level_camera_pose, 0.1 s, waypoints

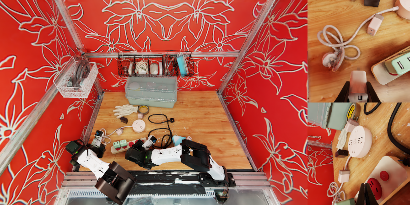R -105 818 345, -23 49 84, 52 79 -32, 0. L -336 791 300, 8 79 61, 98 5 -20, 25. Camera 883, -1 77 64, 100 1 0
R474705336477549584552579468000 L416698325508579561598505480025

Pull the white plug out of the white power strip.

R474705336478550584554578468000 L413701326508571570599504485012
